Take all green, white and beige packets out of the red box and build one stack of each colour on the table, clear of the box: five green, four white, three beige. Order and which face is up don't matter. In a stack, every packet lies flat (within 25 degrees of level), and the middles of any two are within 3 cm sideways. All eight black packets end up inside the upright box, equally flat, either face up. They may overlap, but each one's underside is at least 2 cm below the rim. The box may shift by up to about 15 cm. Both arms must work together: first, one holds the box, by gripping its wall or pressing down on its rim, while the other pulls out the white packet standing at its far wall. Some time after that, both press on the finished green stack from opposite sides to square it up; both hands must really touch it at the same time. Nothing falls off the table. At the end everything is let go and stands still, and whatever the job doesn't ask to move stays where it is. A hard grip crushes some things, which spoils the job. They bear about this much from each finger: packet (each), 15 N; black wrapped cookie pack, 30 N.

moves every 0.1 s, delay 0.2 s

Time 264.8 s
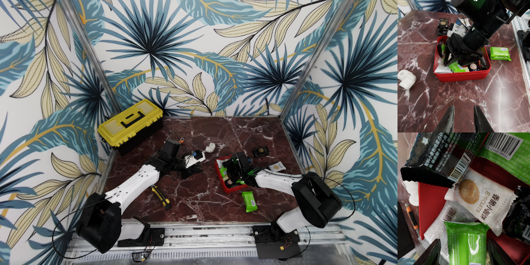C551 R539714361465578552551562440055 L504682344581556516519501402022

R500502499499501500495
R500501500500501500495
R500501499500500500495
R500501499500500500495
R501501499500500500495
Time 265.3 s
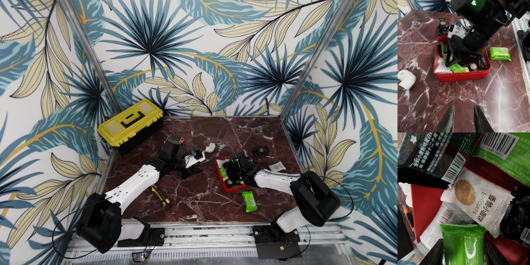C551 R539715361466579552550561439046 L504682344581556516519501402022

R501501499499500500495
R501501499499500500495
hold
hold
hold
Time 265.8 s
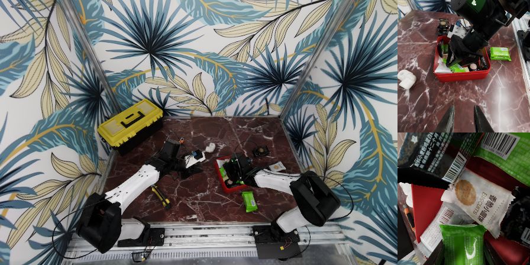C551 R539715361466579552550562439040 L504682344581556516519501402022

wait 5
R500489499500500500495
R500478499500500500508
R499454500
R498431503
R500429500503495497500
R505442490501490491500
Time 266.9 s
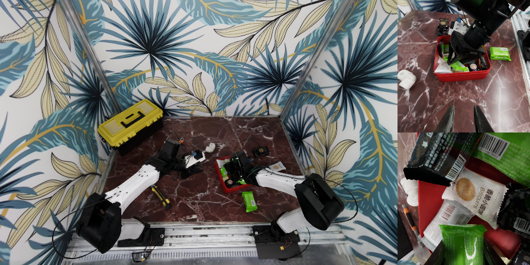C551 R539710360467580550551560438039 L504682344581556516519501402022

R516474472498485484500
R524494460497481479500
R520501466498484483500
R521502465499484483500
R523504464500483483500
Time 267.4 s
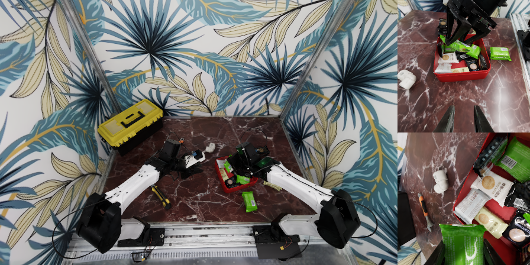C551 R542692356468581549563556446039 L504682344581556516519501402022

R520503470501485485500
R522501469502484485500
R523501467503483483500
R519502472502485485500
R522501469502484484500
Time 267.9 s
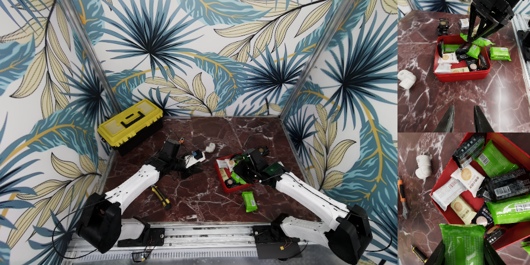C551 R549693344474587543579545459039 L504682344581556516519501402022

R525502468502483482500
R521503472502486485500
R523504470502485484500
R525506469502483482500
R526514468501481479500
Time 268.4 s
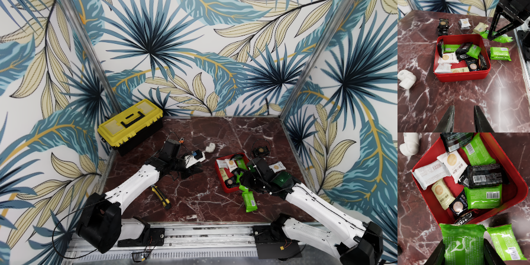C551 R556693332480589540592532476039 L504682344581556516519501402022

R526519471502480478500
R521525480502481478500
R516525488502483481500
R512521495503486484500
R508513500504490489500
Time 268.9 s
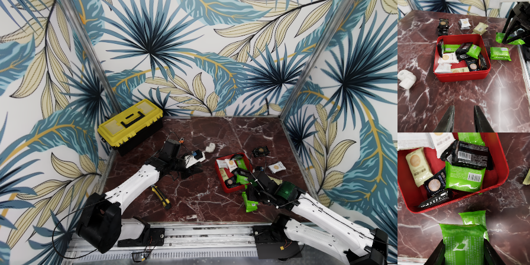C551 R564701320490593537599511499039 L504682344581556516519501402022

R503510503504493493500
R501507506505496496500
R500507506504497498500
R499507505504497498500
R498506506504497499500
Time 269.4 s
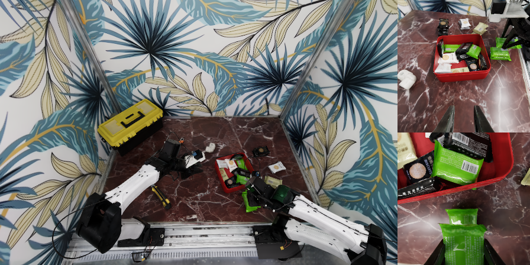C551 R567707318497593536600500509039 L504682344581556516519501402022

R499506505504498499500
R499506505504498499500
R499503505504498499500
R498500505504498499500
R498498505504499500500
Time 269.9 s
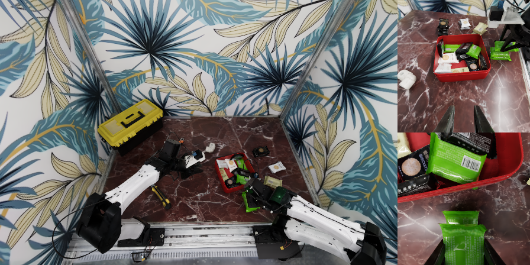C551 R567711319498593536599499510039 L504682344581556516519501402022

R499498505504499500500
R500498504503499499500
R500498504503499499500
R500498503
R500498503
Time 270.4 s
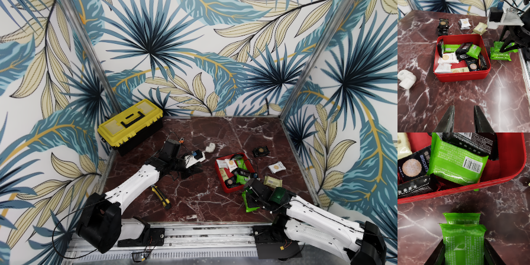C551 R567711319498593537599498511039 L504682344581556516519501402022

hold
hold
hold
hold
hold
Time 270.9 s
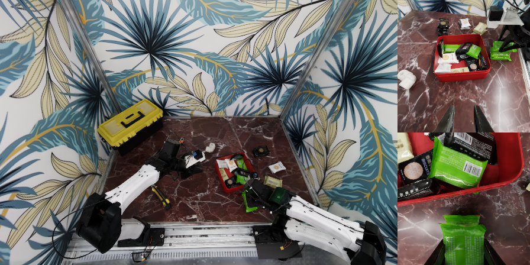C551 R567711320498592539599497512039 L504682344581556516519501402022

R500503499
R500506499500500499500
R500508498
R499507499501501499500
R499504500
R499501501
R499500501501502501514
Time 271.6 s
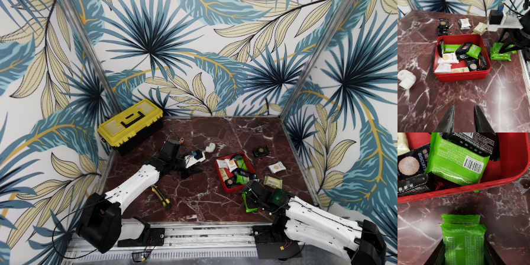C551 R567713319499592539599495513039 L504682344581556516519501402022

R499500501500501500513
R499500500500501500507
hold
hold
hold
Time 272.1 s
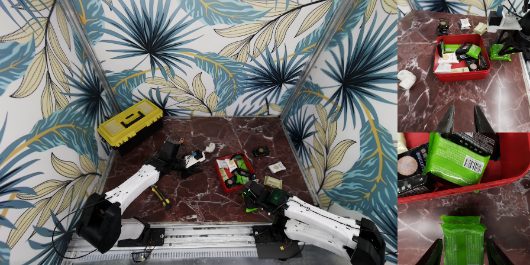C551 R567714319500592540599495513052 L504682344581556516519501402022

R500487500500501501522
R499475500500500501522
R498463504494503502511
R498458506487506504500
R500467513480507505500
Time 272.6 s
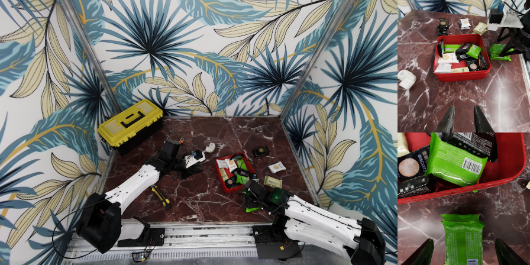C551 R566710320500592540599495512073 L504682344581556516519501402022

R501480515476506505500
R498490520474503506500
R493493523476501508500
R491493516483499508500
R491494513485499509500
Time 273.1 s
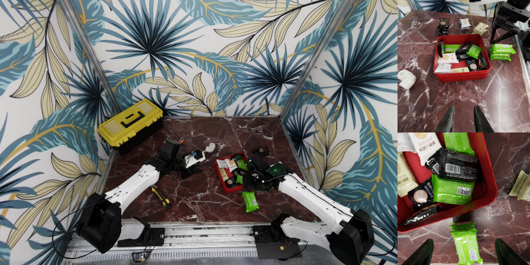C551 R566699331501598520600500495073 L504682344581556516519501402022

R493494510485499508500
R494494514486501507500
R495495512487501506500
R496499504488501506500
R497502500489501506500
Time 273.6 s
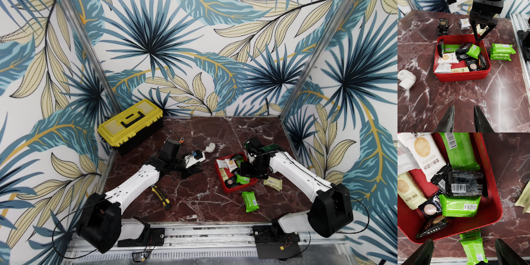C551 R564698341496600504599504491073 L504682344581556516519501402022

R497504497489501506500
R497504498490501506500
R497503499490501506500
R497503500491501506500
R497502499492501505500
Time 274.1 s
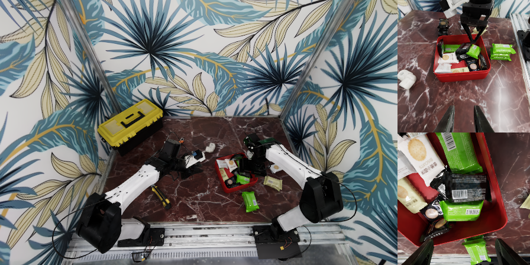C551 R564700344494600494599506487073 L504682344581556516519501402022

R497500497494500505500
R497497495495500504500
R497496495496500504500
R498496496496500504500
R498496496496500503500
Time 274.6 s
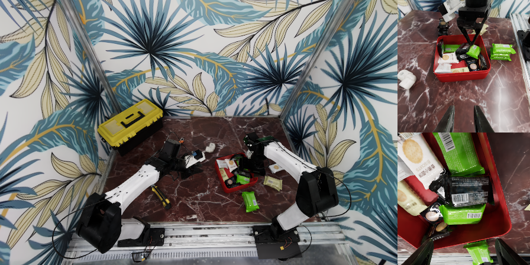C551 R564702345492599490599507485073 L504682344581556516519501402022

R499497496496499503500
R499499496497499502500
R500500497
hold
hold
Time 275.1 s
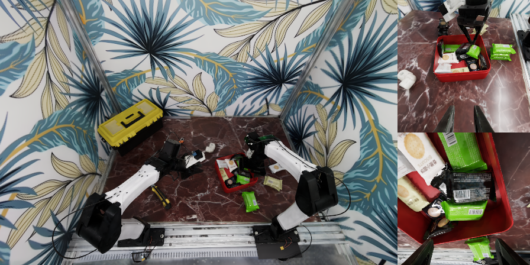C551 R563701344489598487598509485073 L504682344581556516519501402022

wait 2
R500503501
R500506502501500498500
R500507502
R499510502
R500511503502501497500
R500512502502501497500
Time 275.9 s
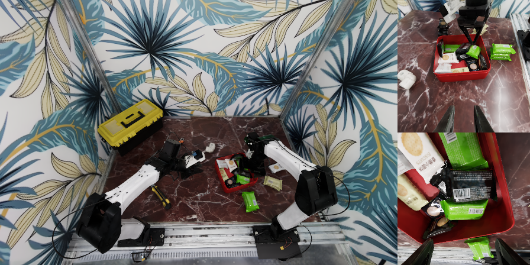C551 R563701343489598486598509485073 L504682344581556516519501402022

R500513501501501496500
R500514501501500496500
R500514501501500496500
R500514500502500496500
R500514500502500496500
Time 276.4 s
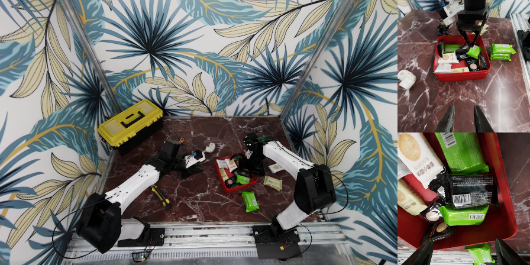C551 R563704344489598486598508485073 L504682344581556516519501402022

R500513501502500496500
R500513501502500496500
R500514501502500496500
R500514500502500496500
R500514501502500496500
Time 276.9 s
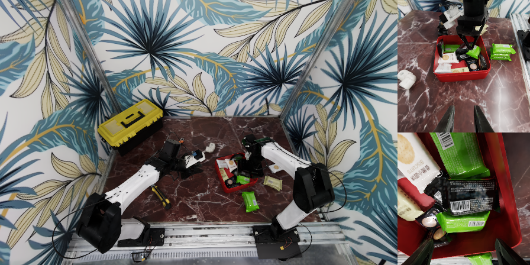C551 R563707345491599487599507485073 L504682344581556516519501402022

R500514501502500495500
R500513501502501496500
R500514500501501496500
R500514500501501497500
R500513500501500497500
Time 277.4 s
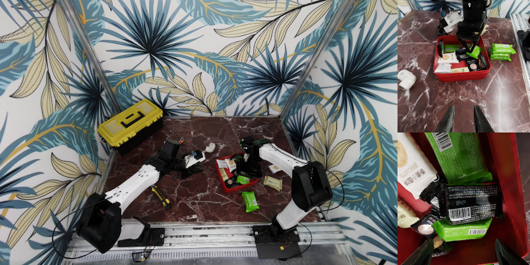C551 R563710345494599487599505485073 L504682344581556516519501402022

R500514499502500497500
R499514500502500497500
R499513499502500497500
R499513500
R499513500
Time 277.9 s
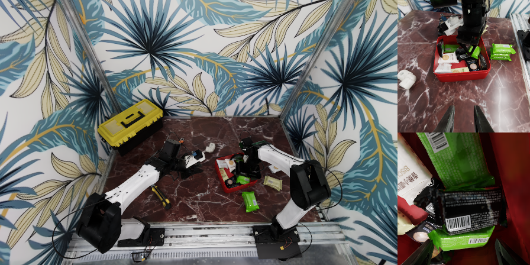C551 R563714345494599487599504485073 L504682344581556516519501402022

R499513500
R496508500503500506500
R494504501504500513500
R495501501504500513500
R494497503504500510500
